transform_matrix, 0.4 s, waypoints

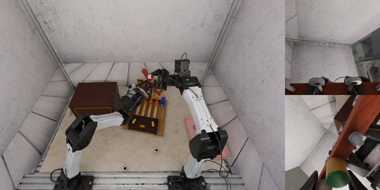R 421 -111 396, 44 83 -34, -78 17 -60, 50. L 443 -106 341, 71 -59 38, -11 44 89, 48. Camera -129 -73 881, 67 1 -74, 0 -100 -1
right matrix: 0.440 -0.784 0.439 0.421 -0.532 0.166 0.830 -0.111 -0.724 -0.599 -0.344 0.396; gripper: 0.050
left matrix: 0.698 -0.112 0.707 0.443 0.673 0.440 -0.595 -0.106 -0.245 0.891 0.383 0.341; gripper: 0.048

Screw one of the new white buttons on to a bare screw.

right matrix: 0.467 -0.760 0.452 0.418 -0.527 0.172 0.833 -0.110 -0.710 -0.627 -0.320 0.407
left matrix: 0.702 -0.105 0.704 0.443 0.669 0.437 -0.601 -0.107 -0.245 0.893 0.377 0.337; gripper: 0.005
